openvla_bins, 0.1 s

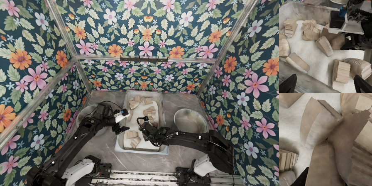R 59 279 797, -18 16 97, 94 -27 22, 49. L -91 186 713, 70 20 68, 35 74 -58, 91. Camera 865, 1 -69 -72

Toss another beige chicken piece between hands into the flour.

128 128 128 128 128 128 136 128 128 128 128 128 128 255
